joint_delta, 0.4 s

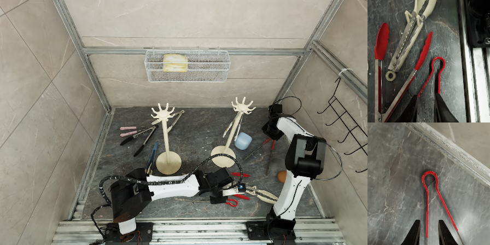R joints -10 120 93 -43 18 38, 462 -443 73, 27 -37 -89, -79 -61 1, 25. L joints -70 101 66 -24 5 20, 131 -111 87, 8 -54 -84, -99 1 -11, 23. Camera -115 85 886, 64 -2 -77, -1 -100 1

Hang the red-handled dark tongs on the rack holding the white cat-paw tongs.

R500500500500500500501 L498533522434553523499
